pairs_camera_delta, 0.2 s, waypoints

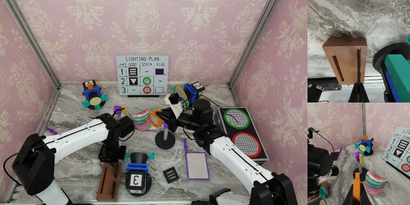R 22 43 749, -87 -22 45, 48 -61 63, 8. L -166 265 791, -2 79 61, 100 5 -2, 3. Camera 879, 1 -63 -77

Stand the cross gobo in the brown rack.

R: position x=+0 y=+0 z=+0 rotation rx=+0.1 ry=+0.0 rz=+0.0 grip=-8 | L: position x=+0 y=+3 z=+3 rotation rx=+0.0 ry=-0.3 rz=-0.2 grip=-3
